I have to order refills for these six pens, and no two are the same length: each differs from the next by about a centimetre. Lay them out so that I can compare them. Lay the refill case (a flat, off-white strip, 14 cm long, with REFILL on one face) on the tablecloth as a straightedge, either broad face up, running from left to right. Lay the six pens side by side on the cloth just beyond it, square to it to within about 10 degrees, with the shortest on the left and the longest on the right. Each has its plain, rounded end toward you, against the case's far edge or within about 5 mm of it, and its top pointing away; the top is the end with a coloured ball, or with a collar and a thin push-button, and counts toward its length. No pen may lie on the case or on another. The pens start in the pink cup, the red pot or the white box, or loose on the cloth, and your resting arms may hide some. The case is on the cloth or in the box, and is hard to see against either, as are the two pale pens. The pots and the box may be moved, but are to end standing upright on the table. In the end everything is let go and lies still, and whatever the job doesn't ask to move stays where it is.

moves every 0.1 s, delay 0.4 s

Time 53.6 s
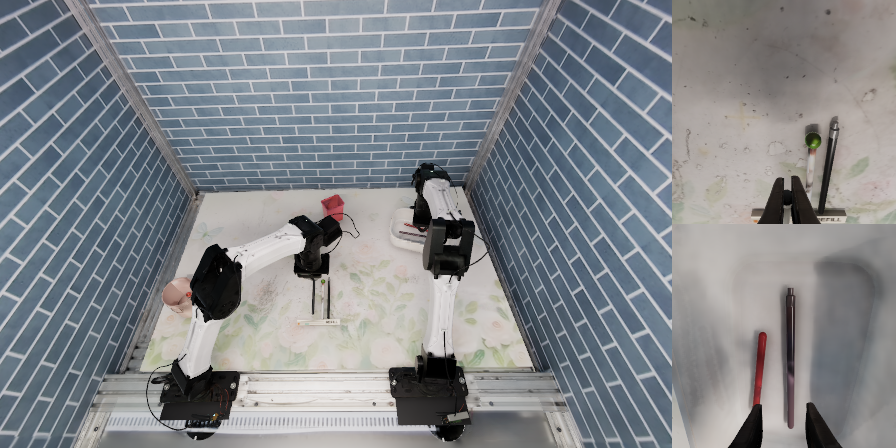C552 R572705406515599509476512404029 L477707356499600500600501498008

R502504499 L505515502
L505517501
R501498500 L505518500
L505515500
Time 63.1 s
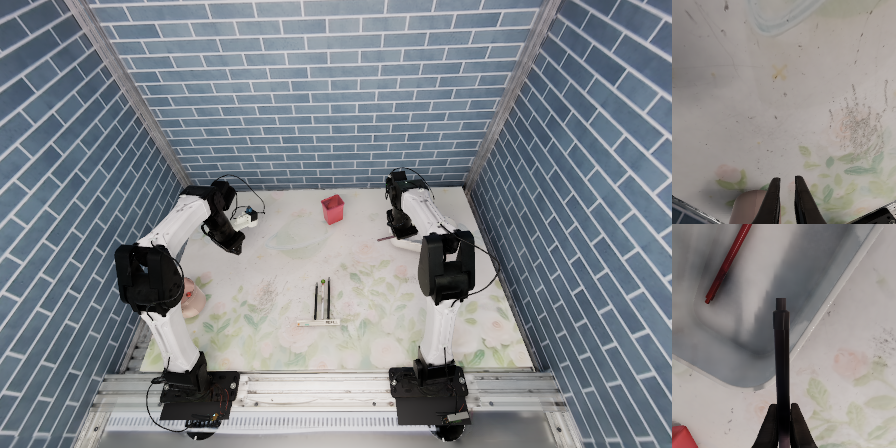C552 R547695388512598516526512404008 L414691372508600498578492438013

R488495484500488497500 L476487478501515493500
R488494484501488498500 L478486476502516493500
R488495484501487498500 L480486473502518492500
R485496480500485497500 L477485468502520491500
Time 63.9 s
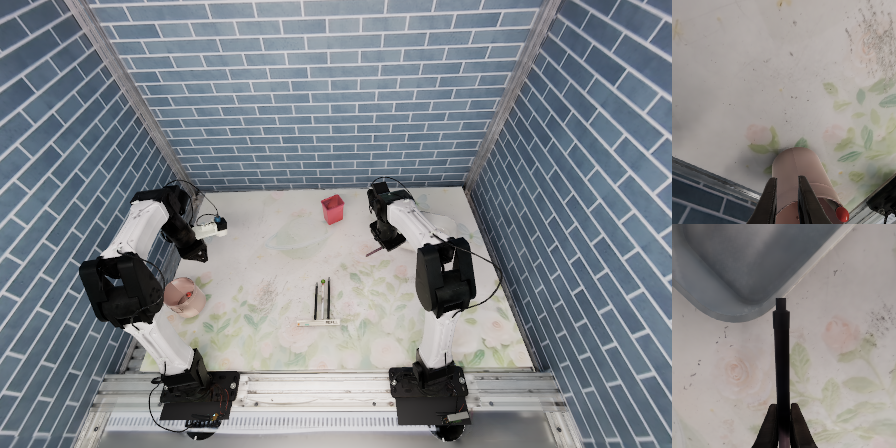C552 R535696379509598517552510415008 L392686363513599497559490420017

R479497478500482497500 L484486456504520488500
R479498476500482497500 L488488455504523488500
R483497480500484497500 L495492458503522488500
R480497478500482497500 L502506470504522489500
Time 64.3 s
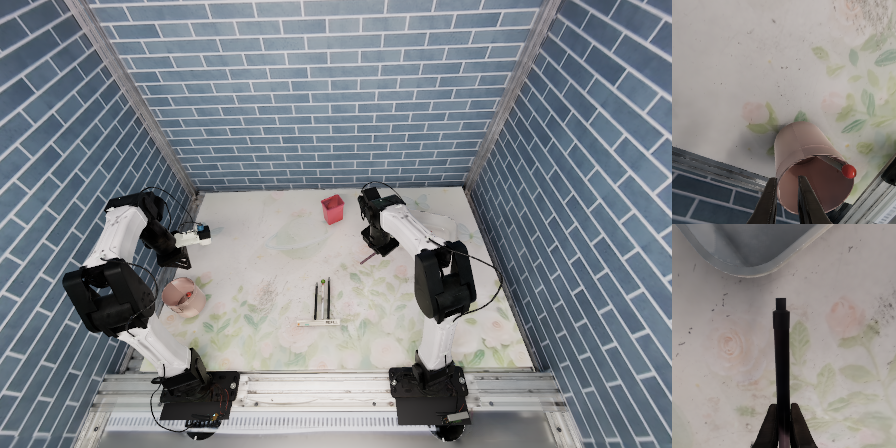C552 R528696375508598517563508423008 L383684356517598496546489412017

R477498476500480497500 L508520481505523490500
R484497480500484497500 L511519490505518492500
R483497479500483498500 L507518499506511494500
R481498479500482498500 L504516504507505496500
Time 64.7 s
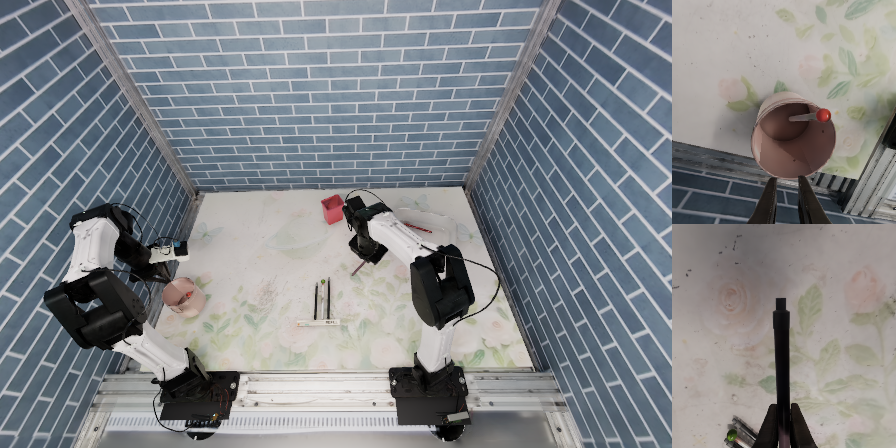C552 R519697368506598516577506436008 L374682344522597495530488405017

R487498482500485498500 L505512503506502496500
R481498479499483497500 L505505503505500497500
R480498478499481497500 L504498504504499497500
R486498483500485497500 L505496503504499497500
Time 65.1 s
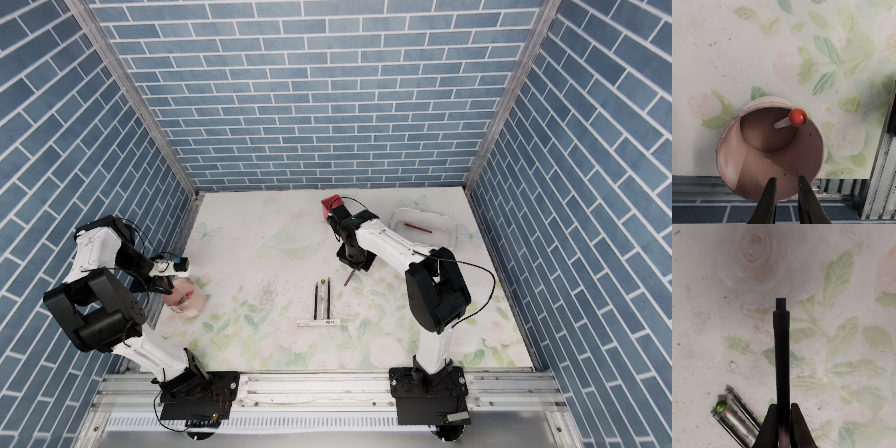C552 R510698361504599516588504452008 L375689339526596490513486402017

R483502481499483497500 L506496501503499496500
R482507480499481497500 L507496501503499496500
R484517482499481496500 L506496500502499496500
R487528485498481496500 L505497499501499497500
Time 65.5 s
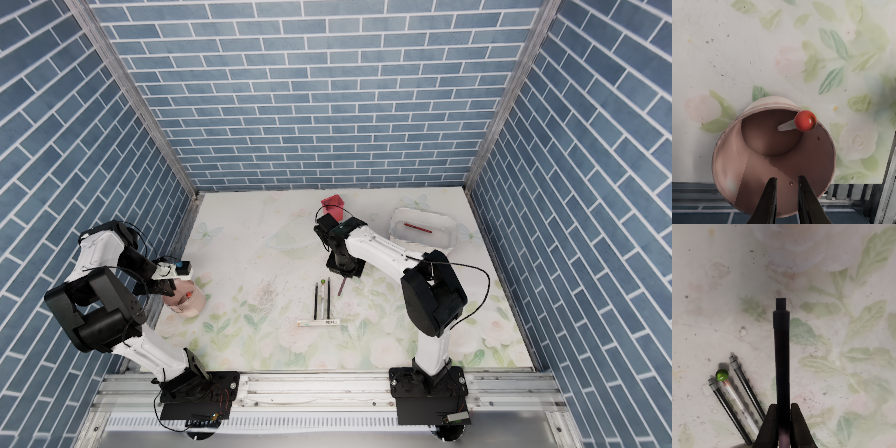C552 R501698355502599515595503469008 L375693340526596492511488401017

R497536492498486496500 L504498498
R503536499499490496500 L503499498
R504529502500493498500 L502499497
R502523504501496499500 L501499497
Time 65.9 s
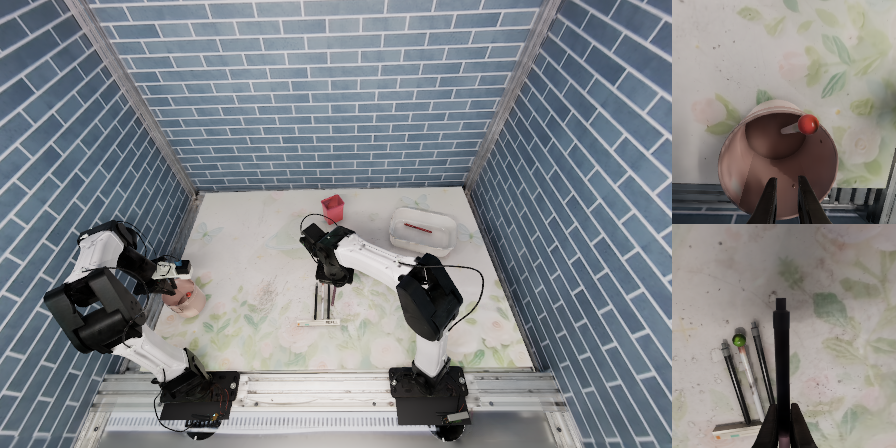C552 R494700348499599515599503488008 L376692340528596494511491401017

R502519504 L501500497
R504518503 L500500498
R505517502
R506514501
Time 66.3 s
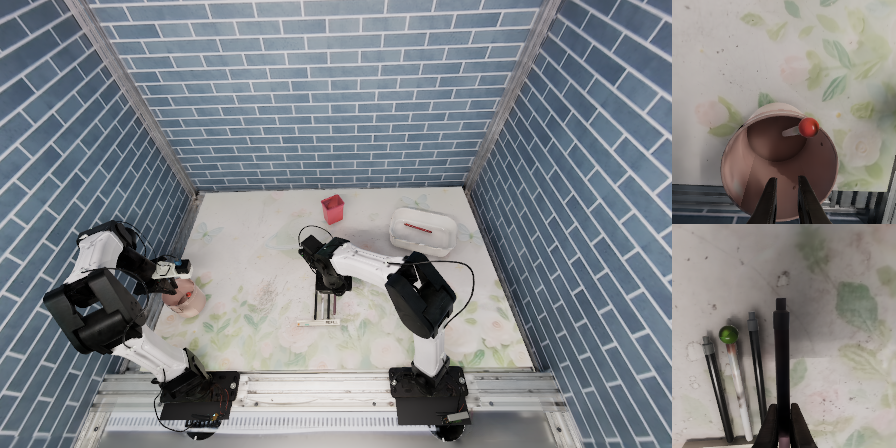C552 R493709346500599513600500498008 L377692341529596495512491401017

R506514501
R507514501
R507514500499500497500
R508513500499500497500
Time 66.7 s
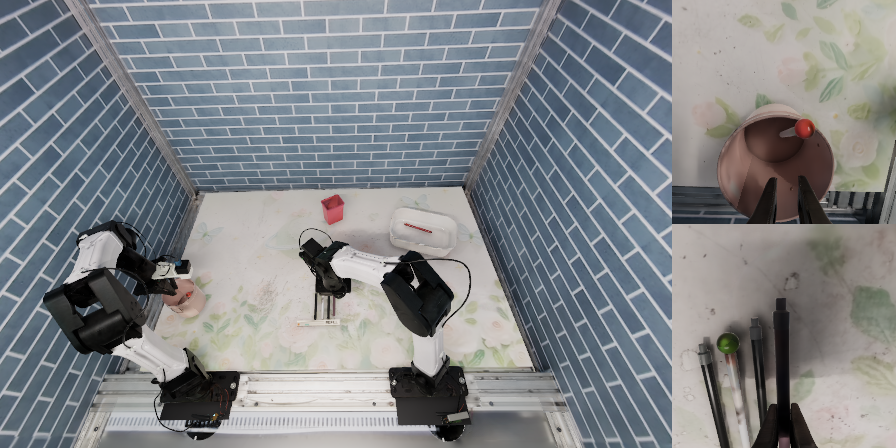C552 R492712347499599514600501500008 L377691340530595494512490401017

R508511500499500497500
R508509500499500497500
R508508500499501497500
R508507500499501497500
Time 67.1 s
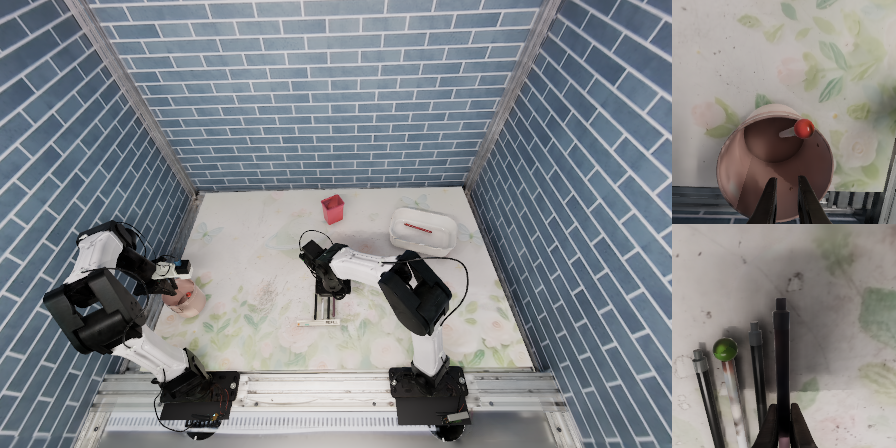C552 R492715347498599514600502500008 L377691340530595494512490401017

R509507500499501497500
R509507499499501497500
R508506499499500497500
R505504500
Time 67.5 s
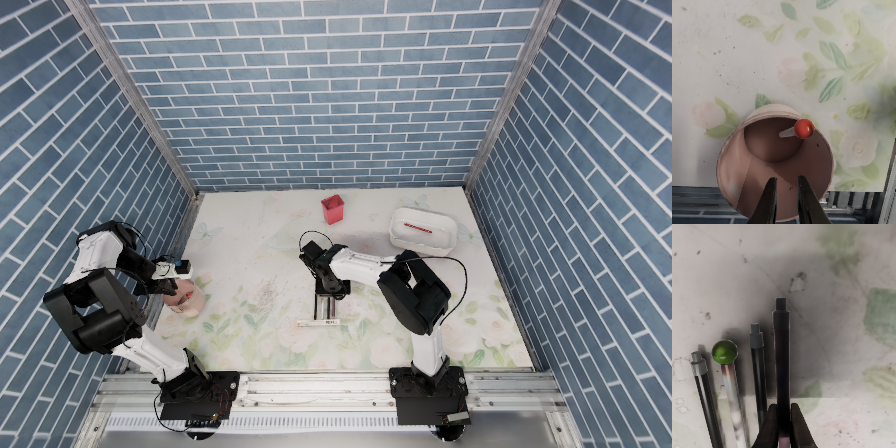C552 R492716347498599514600502500008 L377691340530595494512490401017

R503501501
R503500501
R503499502
R503499501
R502499501
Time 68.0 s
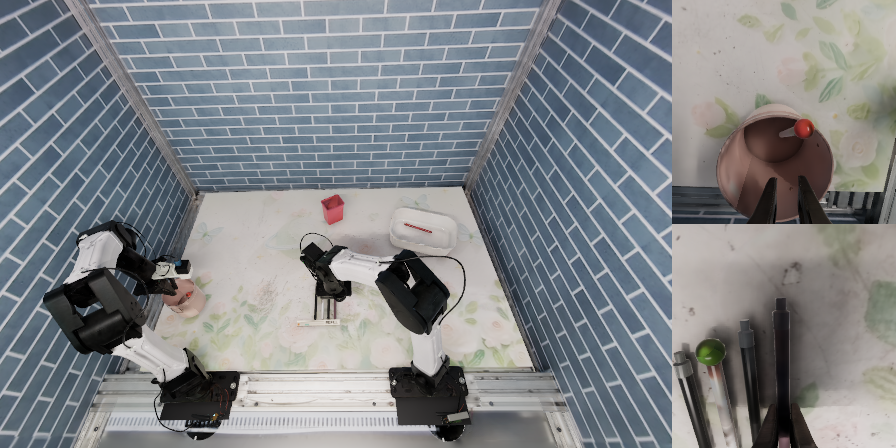C552 R493718346499599513600500501008 L377691340530595494512490401017

hold
hold
hold
L505512501499504500500
L509523501498507499500
